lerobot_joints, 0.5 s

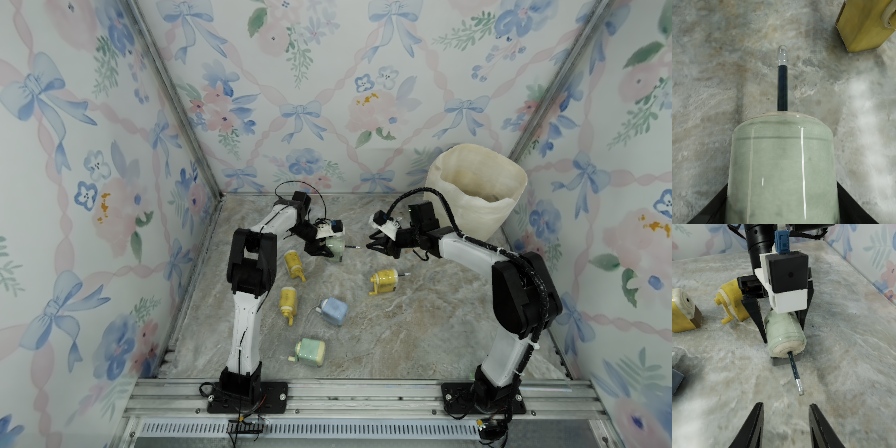R joints 21 106 72 -10 -42 -35, 405 -34 144, 26 82 -51, 96 -29 2, 31. L joints -11 133 107 -55 41 78, 441 97 59, -4 -67 -74, -100 7 0, 55. Camera -123 75 882, 63 0 -78, 0 -100 0
{"right_j1.pos": 20.5, "right_j2.pos": 106.3, "right_j3.pos": 72.5, "right_j4.pos": -9.8, "right_j5.pos": -42.4, "right_j6.pos": -34.8, "right_grip.pos": 33, "left_j1.pos": -11.5, "left_j2.pos": 132.6, "left_j3.pos": 107.0, "left_j4.pos": -55.0, "left_j5.pos": 41.3, "left_j6.pos": 78.0, "left_grip.pos": 60}

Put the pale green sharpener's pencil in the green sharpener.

{"right_j1.pos": 17.0, "right_j2.pos": 121.6, "right_j3.pos": 83.6, "right_j4.pos": -19.1, "right_j5.pos": -52.6, "right_j6.pos": -50.2, "right_grip.pos": 33, "left_j1.pos": -12.2, "left_j2.pos": 133.6, "left_j3.pos": 104.7, "left_j4.pos": -52.7, "left_j5.pos": 44.2, "left_j6.pos": 78.1, "left_grip.pos": 45}
